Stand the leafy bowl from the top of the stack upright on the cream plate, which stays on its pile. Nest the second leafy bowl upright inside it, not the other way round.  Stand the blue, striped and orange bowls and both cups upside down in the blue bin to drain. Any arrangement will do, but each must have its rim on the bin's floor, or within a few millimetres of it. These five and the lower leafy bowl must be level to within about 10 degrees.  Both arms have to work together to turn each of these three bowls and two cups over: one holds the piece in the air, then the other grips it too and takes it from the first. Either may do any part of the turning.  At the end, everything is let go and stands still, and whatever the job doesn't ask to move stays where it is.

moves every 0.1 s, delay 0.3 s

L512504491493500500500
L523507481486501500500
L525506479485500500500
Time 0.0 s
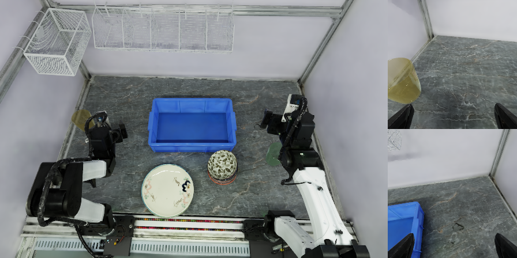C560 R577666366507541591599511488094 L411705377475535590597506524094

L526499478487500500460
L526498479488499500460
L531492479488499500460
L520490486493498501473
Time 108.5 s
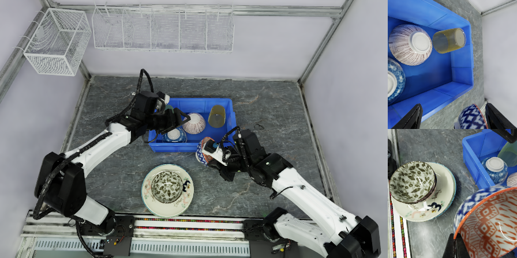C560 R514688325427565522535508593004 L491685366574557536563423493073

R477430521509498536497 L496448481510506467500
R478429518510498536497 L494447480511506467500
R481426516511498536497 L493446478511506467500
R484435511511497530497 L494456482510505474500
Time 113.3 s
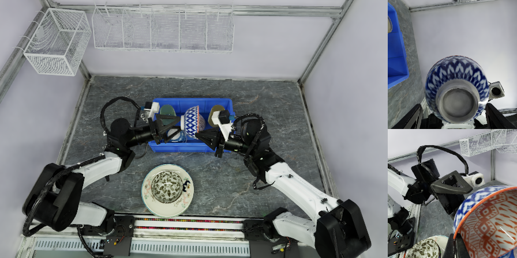C560 R503661339404507526527525593004 L490667354595495530499401487073

L501497502
L501496502
L501496502
L501497502
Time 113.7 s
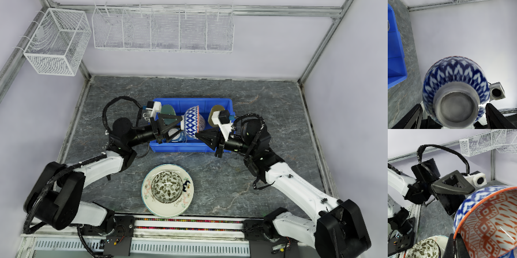C560 R503661339404507526527525593004 L492666354595494530498401487073

L501497501
hold
L500499500500501500460
L500499500500501500460
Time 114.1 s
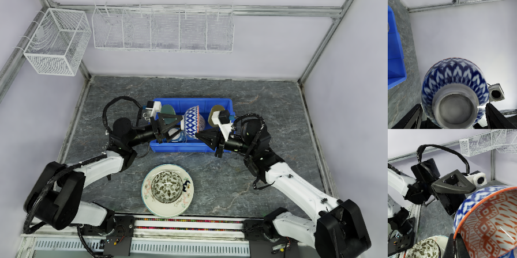C560 R503661339404507526527525593004 L492666354595494531498401487073

L500500499500501500460
L500500499500501500460
L500500499500501500460
L500500499500501500460
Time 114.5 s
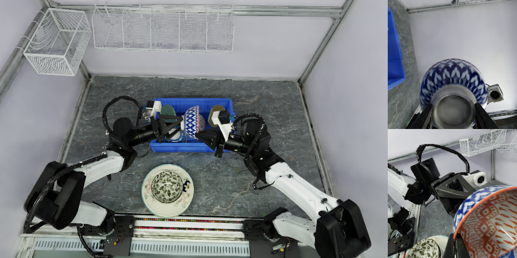C560 R503662339404507526527525593004 L492666354595493532497401487047

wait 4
R500500500500500500526
R500500500500500500526
R500501500500500500518
R501508499 L499497500
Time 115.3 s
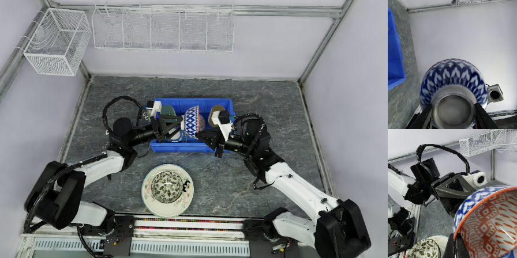C560 R503661339404506526527525593007 L492666354595493531497401487047

R501511498496500498500 L499497500
R501511498496500498500 L499497500
R509511495496499498500 L500497500
R518512492495498497500 L500497500
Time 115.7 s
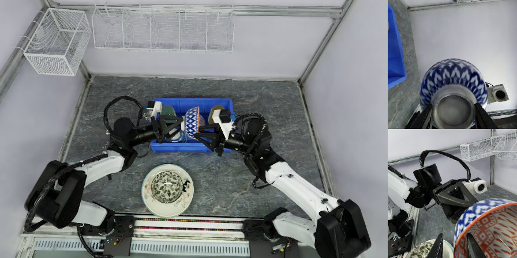C560 R503659340404504527527522594028 L492666354595494530497401488047

R528512493495500497500 L495509500500499506490
R534511495495502497500 L491520500498499512490
R536512502495506497500 L496524501499498519490
R537513508494509497500 L501523504501498524490
R538514513493511497500 L509517506504499527490
R539515516492512497500 L512516508505498529490
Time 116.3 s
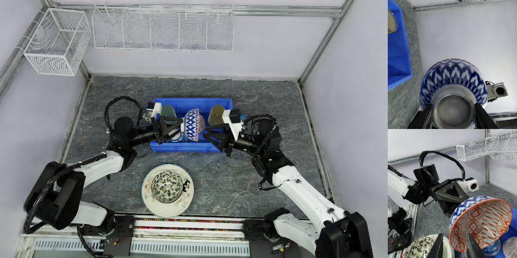C560 R510658340405505530530522593028 L492669354595498531501401490047

R526515509493507497500 L509516503503499522490
R525513509493507498500 L509518502502499523490
R528510510494507498500 L509519504502499525490
R524508508495506498500 L508513504502499521490
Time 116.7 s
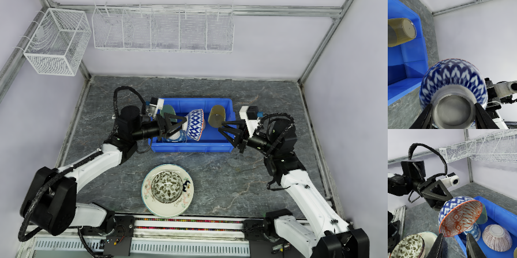C560 R523658345410506543543523587028 L493672357593517533523404487047

R527505509496507499500 L510512506503500522490
R529501510497507499500 L509518507502499525490
R524499508498505499500 L507518505500499521490
R526498510498506499500 L508516504501500523490
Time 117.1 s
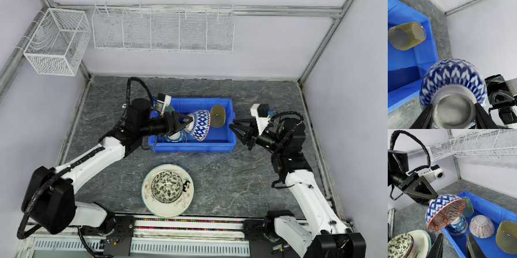C560 R534661350416510553553526581028 L497672359587535535542411482047

R527499512498507499500 L508516505501499525490
R523500510497505500500 L507513505501500521490
R526501513497507500500 L508513504502500522490
R528500514497508500500 L506516504502499525490
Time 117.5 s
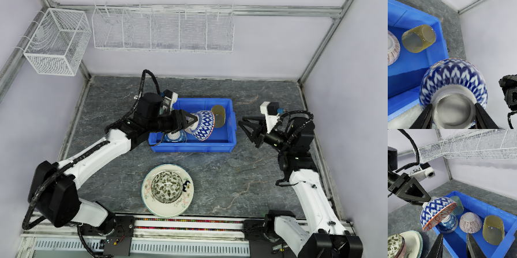C560 R541661353420511559560525576028 L501674361580548536557420480047

R523499511497507500500 L505514504501499521490
R525499513497508499500 L506514505502500523490
R527499516497510499500 L505516505501499526490
R532500522497514499500 L509517508502499530490
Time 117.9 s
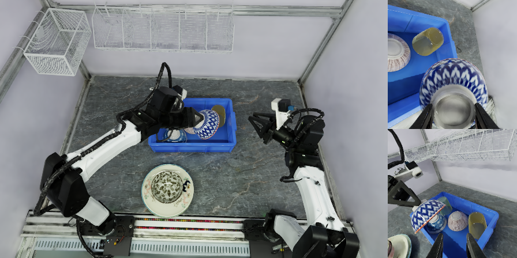C560 R552661358428512568569525568028 L506674363568562538572435477047

R531502523496517499500 L511519507503499532490
R525501523496517500500 L507526506502499534490
R521498523497518500500 L503529506502498534490
R516497519498514500500 L495527504501498528490
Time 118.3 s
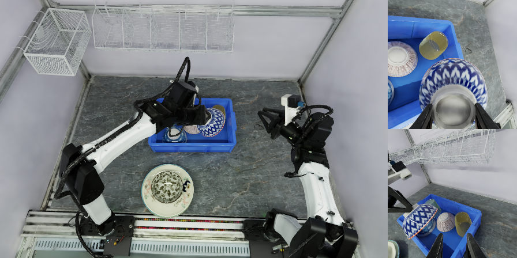C560 R561661363436514575576525560028 L512675366555573541583451475047

R507496514499510501500 L493524501500498522490
R500495510500505501500 L493520500500499517490
R495494508 L498515502501500513490
R495494507 L501514501501500511490
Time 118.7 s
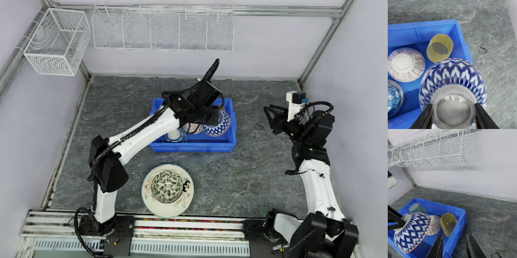C560 R567662368448518584584526547028 L519680369537582544592473473047

R495493506 L501514499501500511490
R496492505 L500514499500500510490
R496492505 L500513499500500510490
R496492506501502500500 L500513500500501510490
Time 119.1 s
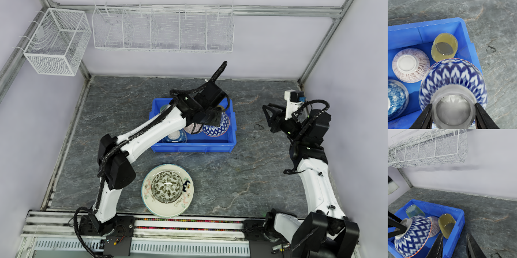C560 R565662370450518585585527545028 L520682370531584545594480473047

R496492505 L498513499500500510490
R497492504 L496512498500500509490
R499494503 L493511496500500508490
R499495503 L493510497500500507490
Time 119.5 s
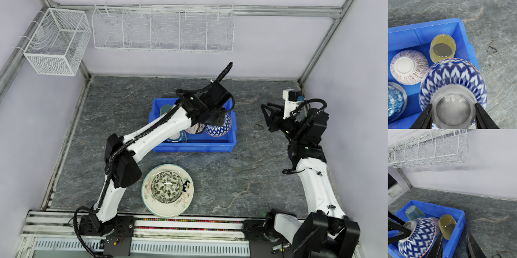C560 R564662370451518585586526544028 L523683371529584546594482472047

R499495502 L493509497500500507490
R499495502 L493509497500500507490
R499496502 L494509497499500507490
R499497501 L495509497499500505490
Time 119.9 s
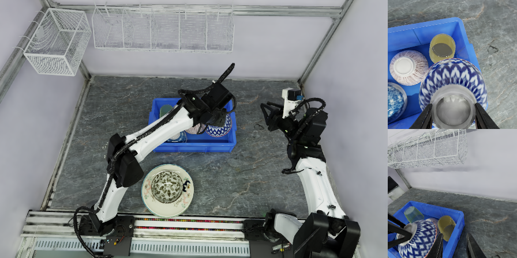C560 R564662371452518585586526543028 L523684371528584546594484472047

L497507498499500503490
L498503500
hold
L499502500
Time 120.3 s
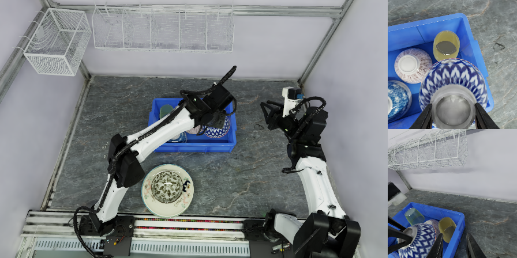C560 R564660371452518586586526543028 L522685370524585546595489471047

hold
hold
L499502499
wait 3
L501498500
L501498500
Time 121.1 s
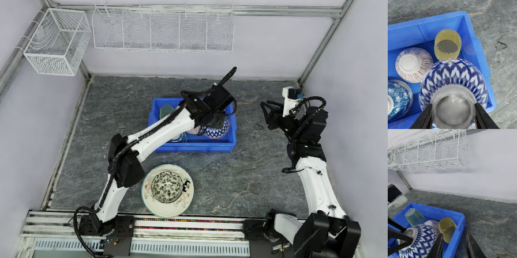C560 R564660371452518586586526543028 L521686370523586546595490471047

L501498501
L501498501
L501498500
L501498500
L501498501
L501498500
L501513501497500503490
L501528501494500506490
L502539501492500508490
L502548501490500509490
L502548501490500509490
L502537502492500507490
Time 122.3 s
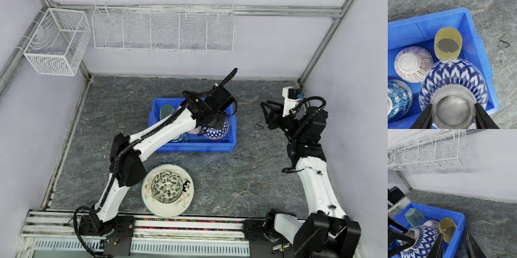C560 R564660371452518586586526543028 L522690370521587544596492472047

L505532504494500504490
L506530506496500502490
L504528504496500501490
L502528502497500501490
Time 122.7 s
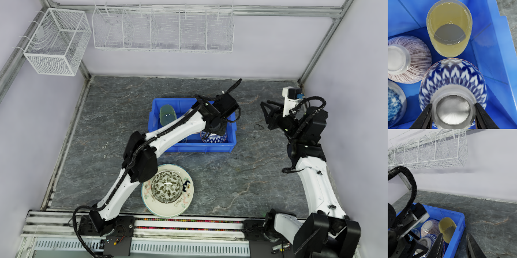C560 R564660371452518586586526543028 L523704371513592538596498472047

L501523499497500501490
L498522497497500501490
L497518497496500502490
L496515497496500502490
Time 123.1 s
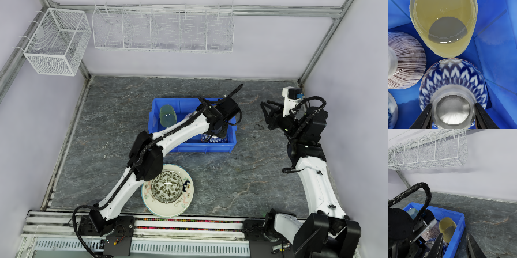C560 R564660371452518586586526543028 L524712372510593536596500472047

L498510498497500501490
L498508498
L498508498
L498508498
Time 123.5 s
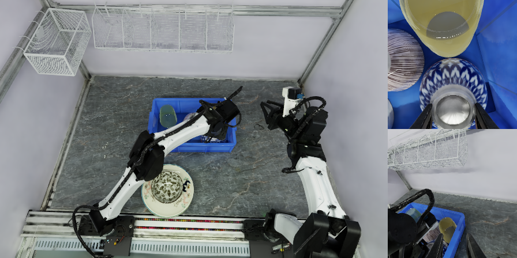C560 R564660371452518586586526543028 L524715372510593535596501472047

L498508497
L499507497
L498505498498500501514
L498503498499500501514
L498501499499500501513
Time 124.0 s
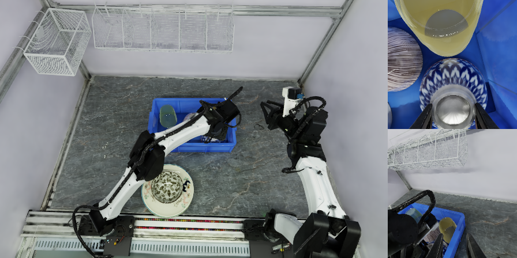C560 R564660371452518586586526543028 L524716372510593534596500472047

L498501499
L498501499
L498501499
L496494497
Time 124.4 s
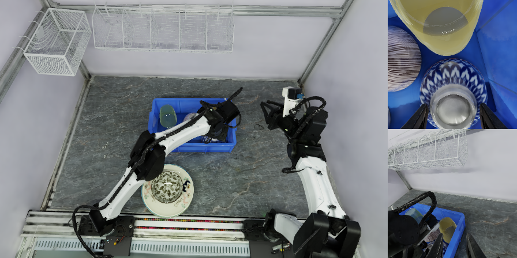C560 R564660371452518586586526543028 L524717371510594533596500471060

L495487496498500502500
L498471500502500498500
L502455506506500494500
L490452511509499493500
L477441517512498491500
L465441521512497491500
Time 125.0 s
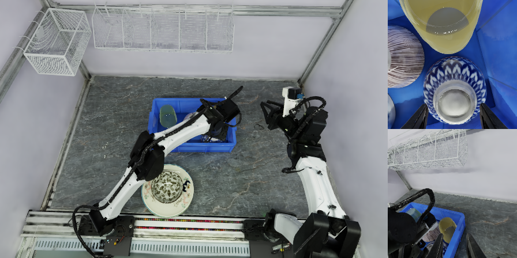C560 R564660371452518586586526543028 L524715371509594533596501471060

L461447525512496492500
L463460525511497494500
L465472521509498496500
L465476518508498497500
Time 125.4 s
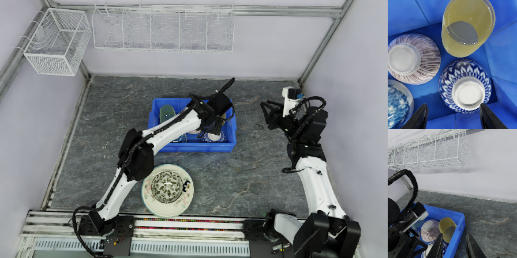C560 R564660371452518586586526543028 L516704375512592538597498474060

L466472519509498496500
L465467520510498495500
L465465521511498494500
L466466520511498494500
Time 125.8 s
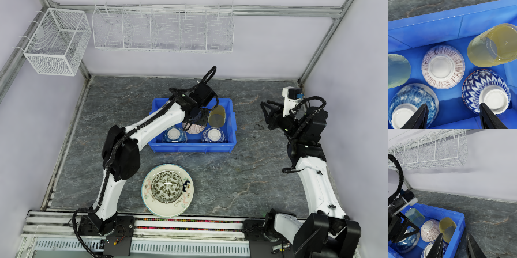C560 R564660371452518586586526543028 L505700381511590542598498479060

L466467519510498495500
L466468519510498495500
L466469519510499495500
L465469519510499495500
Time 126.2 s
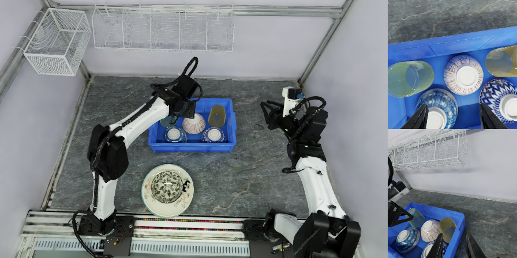C560 R564660371452518586586526543028 L490695388511588547599496484060

L466469519510499495500
L469469518510499496500
L480473512509500496500
L484475509508500497500
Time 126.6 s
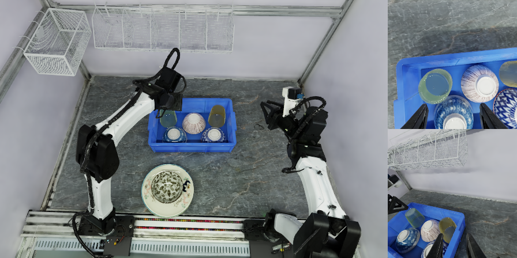C560 R564660371452518586586526543028 L477691394510585551599494489060

L487476508508500497500
L486476508508499497500
L485475508508499497500
L488475507508499497500
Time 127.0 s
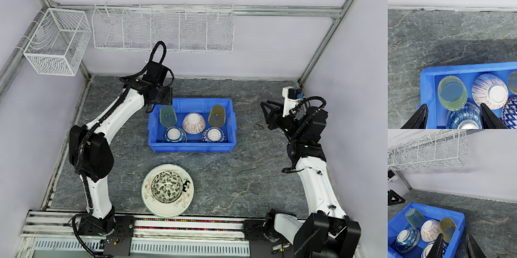C560 R564660371452518586586526543028 L469688398510584554599493492060

L491476506508500497500
L494476505508500498500
L494476506508500498500
L493475506509500498500
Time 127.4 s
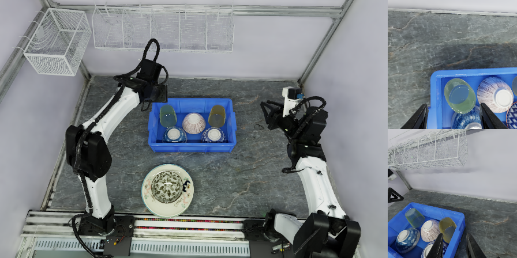C560 R564660371452518586586526543028 L464687400509583555600492495060

L493475506509500498500
L495475505509500497500
L498476504508501498500
L501479502507501498500
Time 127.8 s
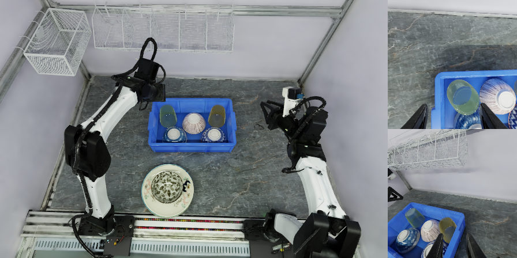C560 R564660371452518586586526543028 L462687401508583555600492496060

L501480502507501498500
L501480502507501498500
L501480502507501498500
L501482502506501498500
